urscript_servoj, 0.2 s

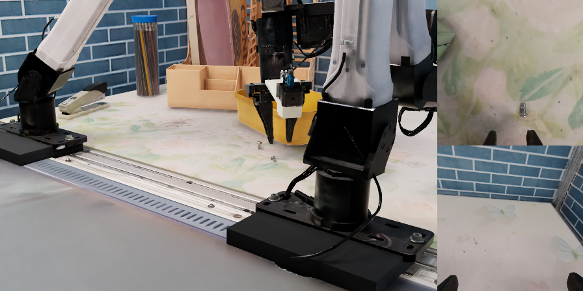R joints -2 88 13 65 4 -8, 367 -331 123, 98 -11 -19, -8 -99 15, 94. L joints -60 127 100 -59 8 75, 203 -90 44, -8 -14 -99, -70 71 -4, 23. Camera -539 -562 296, 74 60 -30, 63 -78 0
servoj([-0.0335, 1.5399, 0.2204, 1.1355, 0.0709, -0.1351]) # right
rq_move(0) # right
servoj([-1.0403, 2.2162, 1.7485, -1.0235, 0.1332, 1.3048]) # left
rq_move(192) # left

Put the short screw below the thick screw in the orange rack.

servoj([-1.0476, 2.2363, 1.7278, -1.0140, 0.1624, 1.2956]) # left
rq_move(188) # left
